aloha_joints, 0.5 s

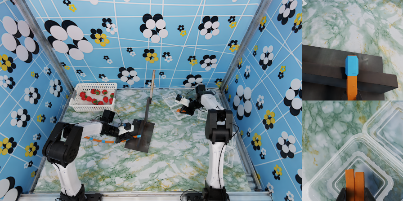R joints -3 138 111 -51 -33 -66, 512 -241 42, 21 53 -82, 92 -39 -2, 21. L joints -15 111 58 -17 58 66, 315 72 61, -6 -86 -51, -100 6 2, 11. Camera -91 -39 909, 62 0 -78, 0 -100 -1
[-0.267, 1.940, 1.011, -0.289, 1.006, 1.159, 0.11, -0.047, 2.402, 1.941, -0.887, -0.583, -1.155, 0.23]

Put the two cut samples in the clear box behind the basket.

[-0.267, 1.940, 1.011, -0.289, 1.006, 1.159, 0.06, -0.056, 2.391, 1.980, -0.916, -0.656, -1.179, 0.18]
